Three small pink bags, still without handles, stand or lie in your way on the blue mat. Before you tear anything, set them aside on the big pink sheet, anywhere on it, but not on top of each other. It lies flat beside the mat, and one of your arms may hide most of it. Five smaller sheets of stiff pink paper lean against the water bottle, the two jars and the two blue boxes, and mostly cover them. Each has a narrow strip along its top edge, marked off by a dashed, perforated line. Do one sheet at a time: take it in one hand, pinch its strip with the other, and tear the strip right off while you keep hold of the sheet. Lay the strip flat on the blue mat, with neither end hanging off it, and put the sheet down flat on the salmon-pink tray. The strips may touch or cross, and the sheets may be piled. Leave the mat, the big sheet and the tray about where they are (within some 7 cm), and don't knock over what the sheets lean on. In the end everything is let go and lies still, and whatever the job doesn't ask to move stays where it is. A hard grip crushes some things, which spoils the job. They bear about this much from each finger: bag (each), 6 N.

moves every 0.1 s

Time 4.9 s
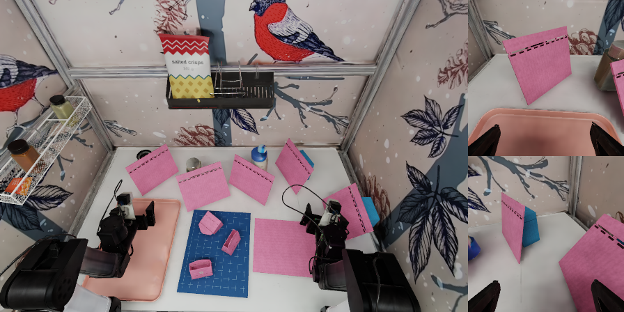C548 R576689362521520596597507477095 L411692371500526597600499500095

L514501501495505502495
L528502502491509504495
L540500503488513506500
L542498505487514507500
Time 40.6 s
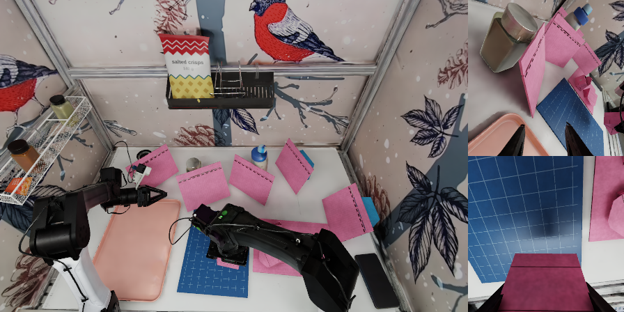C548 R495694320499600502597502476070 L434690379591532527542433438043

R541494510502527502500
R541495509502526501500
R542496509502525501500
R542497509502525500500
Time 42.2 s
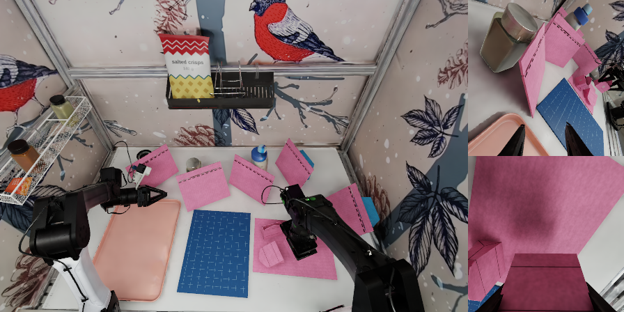C548 R548697329502600501532501405070 L434690379591532527542433438043

R507536499499514503500
R501533502500508503500
R499529503500506503500
R498522504500504503500
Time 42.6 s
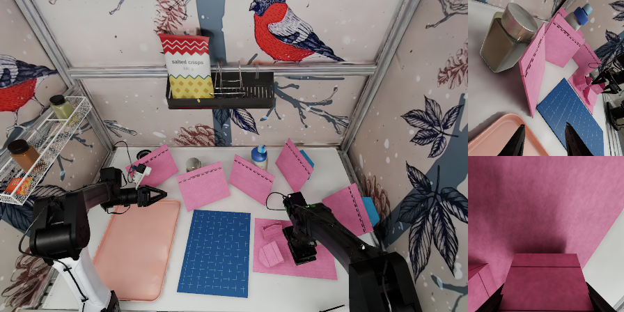C548 R549705329501600501524501403070 L434690379591532527542433438043

R498518503500503502500
R499515501
R500513498
R500510497498501501521
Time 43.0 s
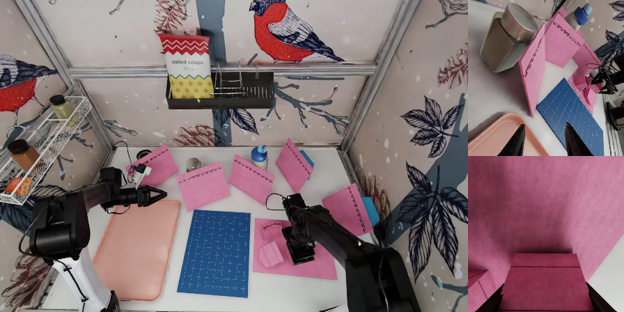C548 R549708330500600503522503403074 L434690379591532527542433438043

R500508496498501501521
R500508496497501501512
R501507495497501501500
R501507495497501501500
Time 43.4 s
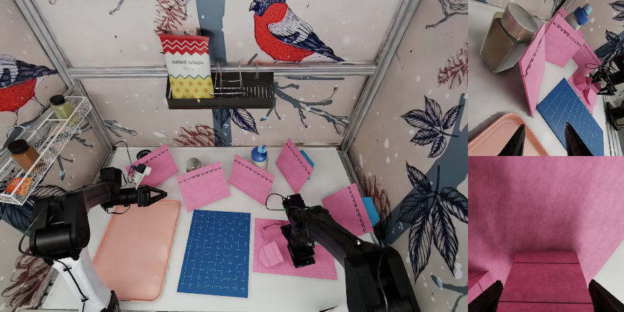C548 R549709331500600503522503403090 L434690379591532527542433438043

R501506495
R500491497
R500476498
R500464499
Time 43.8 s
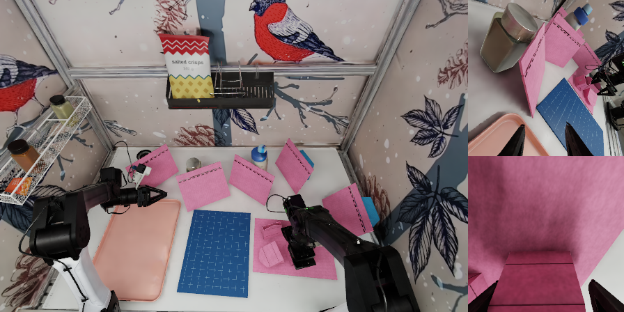C548 R549708329499600500522500402090 L434690379591532527542433438043

R500454501
R501452498
R502454493
R502468491
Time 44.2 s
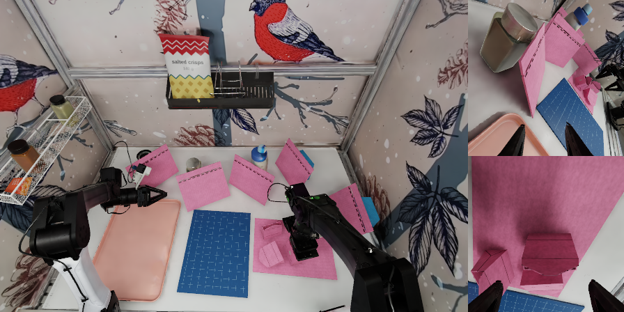C548 R548695331499600503521503402090 L434690379591532527542433438043

R502480490
R502490491
R501492494
R500492497
